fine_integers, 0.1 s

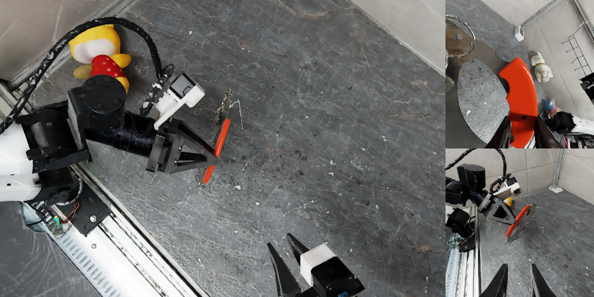R 197 -61 270, 29 90 -33, 93 -34 -11, 25. L 227 114 184, 50 -83 -25, -36 -46 81, 28. Camera 145 -2 750, 19 18 -97, 70 -71 0
19680,-6111,27049,-17605,-11298,-11530,2514,22716,11353,18365,18999,-412,7782,2820

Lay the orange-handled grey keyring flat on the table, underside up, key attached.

20243,-6840,27723,-18664,-10558,-12034,2558,25180,13550,18780,20259,1981,7709,0
